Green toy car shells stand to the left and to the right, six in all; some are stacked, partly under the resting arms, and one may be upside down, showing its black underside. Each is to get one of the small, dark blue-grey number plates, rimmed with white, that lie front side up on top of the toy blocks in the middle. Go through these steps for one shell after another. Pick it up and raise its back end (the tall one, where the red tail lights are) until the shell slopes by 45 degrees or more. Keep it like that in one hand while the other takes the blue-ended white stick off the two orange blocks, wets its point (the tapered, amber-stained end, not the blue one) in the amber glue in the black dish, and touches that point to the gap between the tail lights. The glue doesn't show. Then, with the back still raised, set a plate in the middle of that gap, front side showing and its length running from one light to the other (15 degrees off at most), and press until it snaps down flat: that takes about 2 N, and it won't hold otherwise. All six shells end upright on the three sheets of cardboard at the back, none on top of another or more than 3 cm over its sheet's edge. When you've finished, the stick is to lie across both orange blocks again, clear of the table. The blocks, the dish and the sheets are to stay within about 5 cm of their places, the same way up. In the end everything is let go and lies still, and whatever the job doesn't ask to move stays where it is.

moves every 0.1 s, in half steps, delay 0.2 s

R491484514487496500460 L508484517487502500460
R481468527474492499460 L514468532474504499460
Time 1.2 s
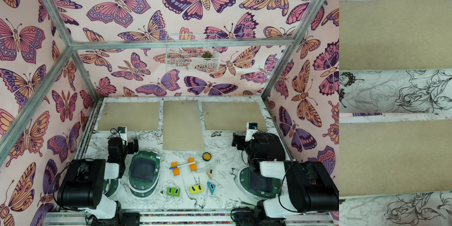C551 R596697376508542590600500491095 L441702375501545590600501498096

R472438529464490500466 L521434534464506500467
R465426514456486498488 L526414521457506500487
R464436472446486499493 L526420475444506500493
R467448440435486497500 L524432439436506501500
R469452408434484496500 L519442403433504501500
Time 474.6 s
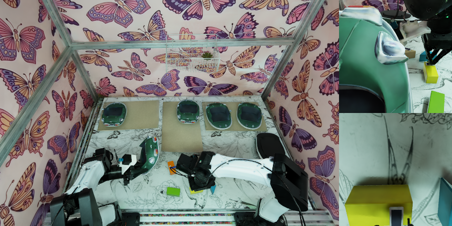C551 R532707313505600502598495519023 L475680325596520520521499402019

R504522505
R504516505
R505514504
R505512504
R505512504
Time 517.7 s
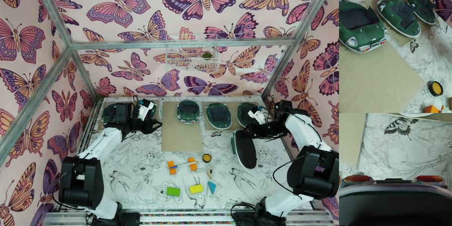C551 R589680364448582526585546526076 L487669376581543540558454432043

R418398502550484532490 L524412469522512460500
R413392499551482534490 L524408456525516461500
R412388500552482535490 L525402443528520461500
R419394499548484533490 L521414441524520466500
R418388498550484535490 L518414428526524468500
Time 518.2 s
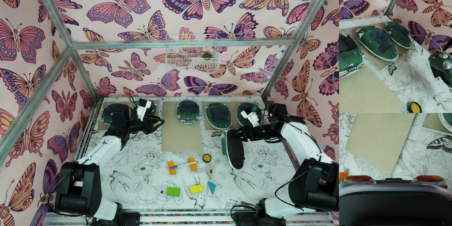C551 R574675361433567532574553541076 L491660372590519539543449426043

R418386498551484537490 L517416417526528468500
R420388494550482535490 L516424409524530472500
R420384494551482537490 L513430402525532476500
R422380494552482535490 L511434396525532481500
R423380491554482537490 L506444387524534482500
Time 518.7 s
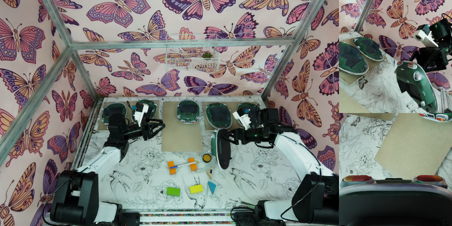C551 R562671358423554534563558552076 L493652361596501529526449418043

R441384495549484531490 L506454412520526487500
R444382495549484531490 L503462412520526490500
R441378492550484532490 L501470406520524493500
R429378484553480533490 L500476389521528494500
R444380483550482529490 L501476409518522497500
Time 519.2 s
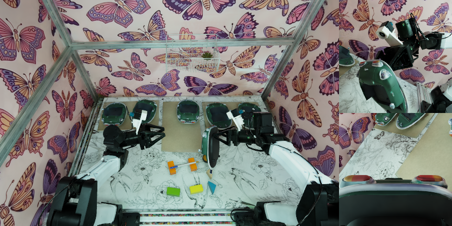C551 R550666357414537535551560562076 L494647345599490512506455411043

R439372483556482533490 L499476440515514496500
R430366481558482536490 L500480467509508498500
R432370477557482535490 L500488480504504499500
R430362478559482538490 L499492486
R438366485559486538490 L499492486
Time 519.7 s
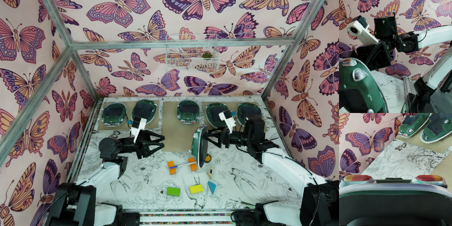C551 R538662354408523531538559571076 L495645335599488502498462408043

R441374485556488537490 L500492487
R461382485549492531490 L499494488
R472380486549494531490 L501498494
R476382485548496529490
R472390483546496528490
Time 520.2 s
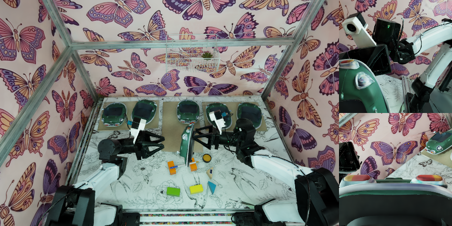C551 R526657352403507524524554581076 L494644334599488501497463407043

R475396481542496526490
R485398484541498524490
R489400486538498524490
R491400484537498522490
R488402484537498522490
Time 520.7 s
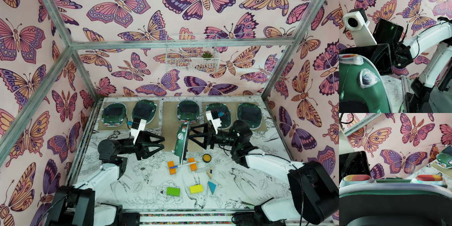C551 R521653351402498520517549586076 L495644334599488501497463407043

R488400484537498522490
R495400486537500522490
R501402489534502522490
R506400491533502520490
R504404489532502518490
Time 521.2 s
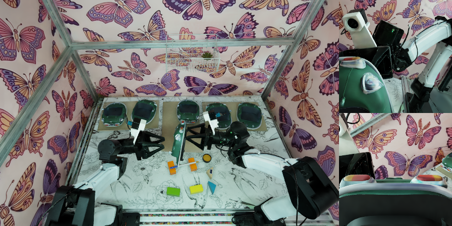C551 R518653350402495518513547587076 L495644334599488501497463407043

R504408489531502517490
R504408489531502517490
R504410489531502517490
R504420489527502515490
R506446491520502510490
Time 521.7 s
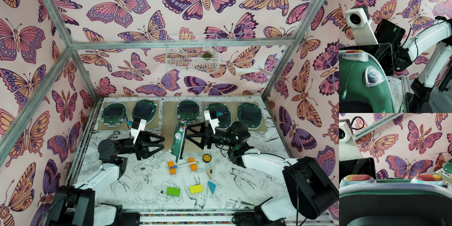C551 R518649350402491518513544589076 L495644334599488501497462407043

R502478496508500504490
hold
R499510506
R499512506
R499512506
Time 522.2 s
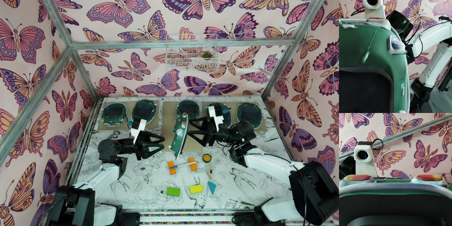C551 R518639348403483517510533594076 L495644334599488501497462407043

R499510506
R499510506
R498510504
R500508503
R500506500
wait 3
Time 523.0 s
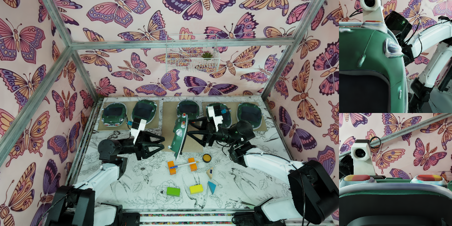C551 R518640349403484517511535593076 L495644334599488501497462407043

L518510497499498496500
L535518493498498494500
L531518494
L530512502502494496500
L529508508505492496500
L530510507503492498500
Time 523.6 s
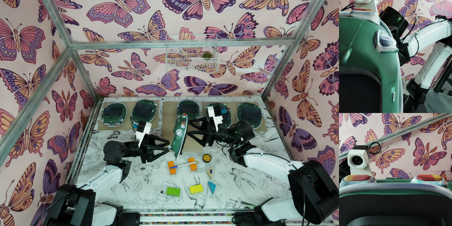C551 R518640349403484517511535593076 L499646331599486500494460409043

L522510506504494499500
L517508509503494500500
L516506508
L519504505
L519502505
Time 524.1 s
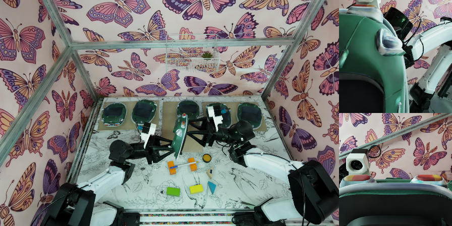C551 R518640349403484517511535593076 L504647331599485502496460408043

L518498507506498501500
L519496508507498500500
L513494507507498500500
L509490508507498500500
L503486508509498498500
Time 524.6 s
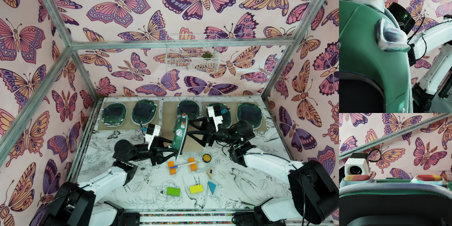C551 R518640349403484517510535593076 L508649331599486503497458409043

L502486506509500498500
L504484505510500497500
L502484503510502497500
L502486503509502498500
L500488500508502497500
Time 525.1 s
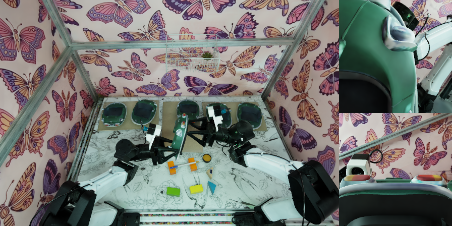C551 R518640349403484517510535593076 L508649332599486504498458409043

L500492497
hold
hold
hold
hold
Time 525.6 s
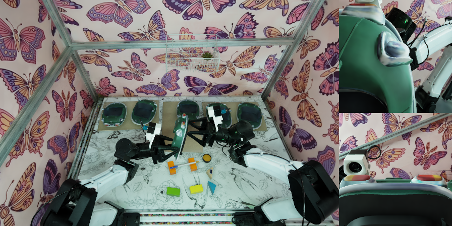C551 R518641349403484517510535593076 L509648332599484503497462408043

hold
hold
hold
L500502500497500502460
L500502500498500501460
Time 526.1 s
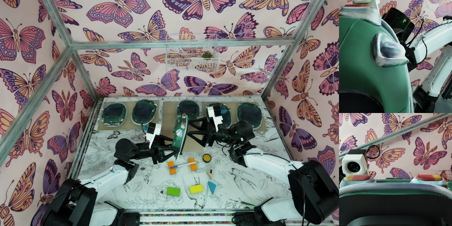C551 R518641349403484517510535593076 L509648332599484502496463407043

L500502500498500501478
L500502500498500501480
L500502500498500501480
L500502500498500501480
R500498500500500500520
R500498500500500500520
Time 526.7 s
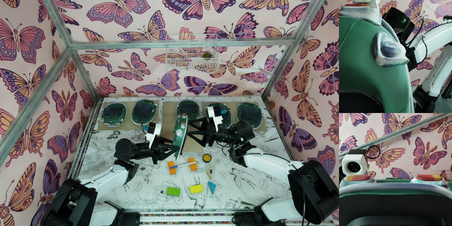C551 R518641349403484517510535593076 L509648332599484502496463407021

R500498500500500500518
R500502503 L499492498
R498508504 L499488498508498497490
R498508504 L499488498508498497490
R498508504 L499488498508498497490
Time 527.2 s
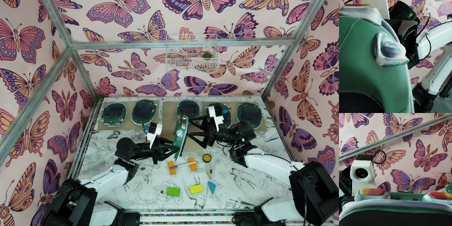C551 R518639348403483517510534594095 L509649332599487503497458409021

R498508504 L498488497508498497490
R498508504 L480506503514494505490
R497508502 L462524509518490514490
R520512500 L444546505521490524490
R543516497 L431570505518490529490
R546516495499502498500 L446574496508496527490
R534518502501502492460 L449588489505498526490
R516514508507502487460 L446594486504500525490
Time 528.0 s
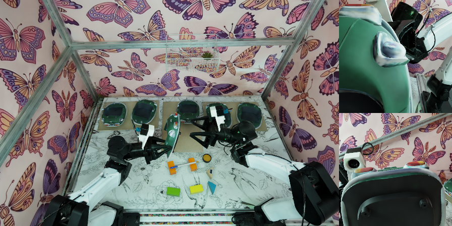C551 R522642350403485518512536593095 L500650334599493509507474404021

R509516516508504484460 L446588486503498523490
R498524527509506476468 L450592491503498523490
R487532535508506468477 L456598496503500523490
R482534536509506466493 L460594500503500520490
R483548531508504461500 L459588496505500519490
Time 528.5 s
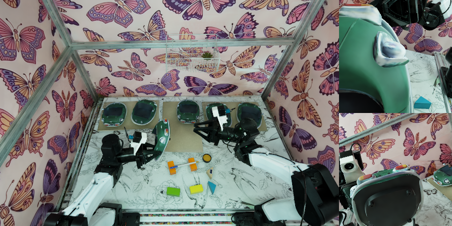C551 R524645353402493520517534592028 L490663335598507516517483403021

R484564525506502458500 L456584486508502517490
R485566517504500459500 L457574480508504514490
R488564507504496459500 L452566464510506513490
R492562499504494456500 L450558445513508510490
R495554494505492461500 L454546437512510506490
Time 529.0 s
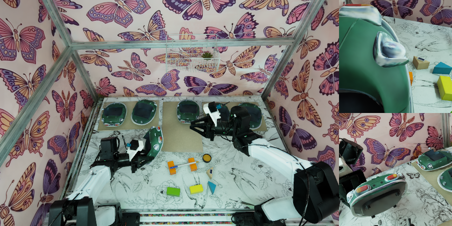C551 R521652359404515522526525593025 L479681337595522523525493403021

R498556481506486455500 L475526441504510499490
R502560470506482452500 L495504451500510493490
R508558458505474448500 L508488464497508490490
R516558445504470449500 L507482477492504486490
R523554435501464449500 L505484484489500486490
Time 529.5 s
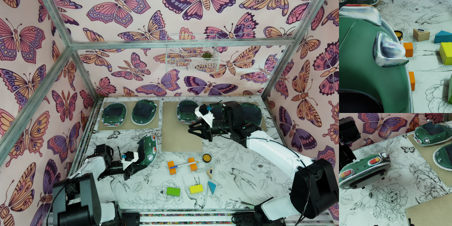C551 R520658358408535518525516596025 L472688332593528522521505402021

R527552424499462450500 L506484485485498484490
R522554427497462450500 L505486486483498485490
R520558434497466450500 L506486488483498485490
R511566451496472445500 L504488492487498487490
R506574465496478442500 L504490495493498490490
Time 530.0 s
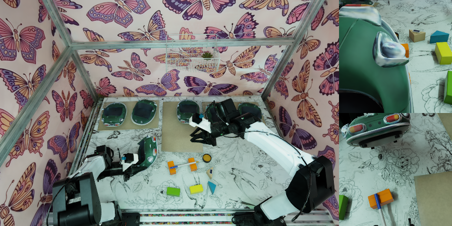C551 R522664349420560503509508599025 L473688330594527520519504402021

R506572475501482442500 L502492499496498495490
R510570480503484442500
R514564482506484442500
R515558486506484442500
R517542489504488456500
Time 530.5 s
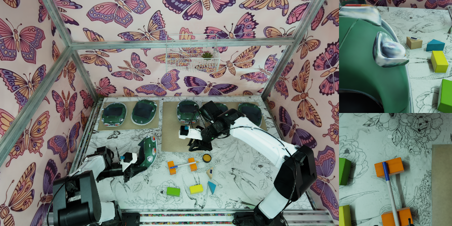C551 R521675344444583494499506600025 L473686329595523520520500402021

R520538490506486458500
R521534489506486458500
R516528488503486465500
R516528485503484465500
R520526487503484465500
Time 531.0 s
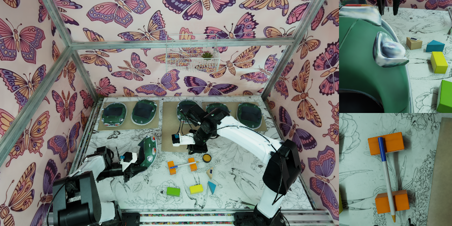C551 R521682343467594496492501600025 L473686329595523520521498402021

R517524487505482464500
R516520488504486472500
R517520487503484468500
R520520487505482464500
R517520489503482465500
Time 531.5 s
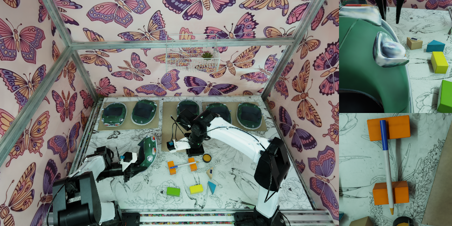C551 R521686343484599499484499599025 L473686330595523520521499402021

R517518487502486473500
R521510489498492481500
R518504491497496487500
R516504491496496491500
R513504490497496492500
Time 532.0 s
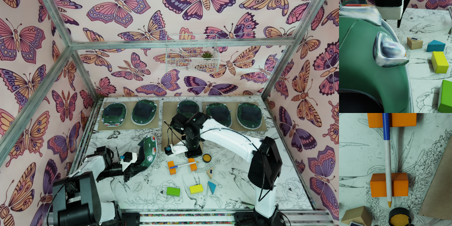C551 R522688342497600502478497598025 L473686330595523520521499402021

R508504491495496494500
R507504492496496495500
R502504493
R499502496
hold
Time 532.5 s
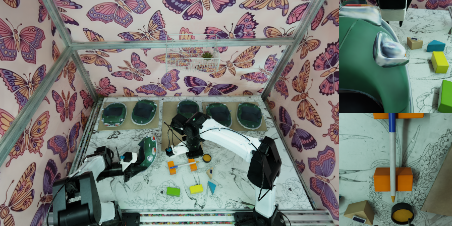C551 R523688341500600501477499597025 L473686330595523520521499402021

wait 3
R492522499
R480542497
R471564495
R465576494500504500500
R473556501501506502500
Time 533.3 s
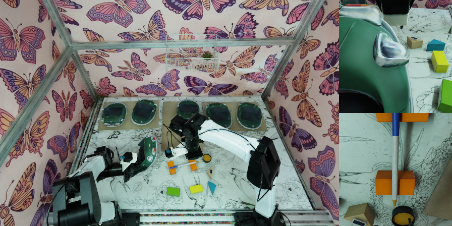C551 R522691340501600500475500597025 L473686330595524520521499402021

R475548504504508505500
R476542505504508505500
R478546501504508505500
R483540501502506503500
R488536501502506503500
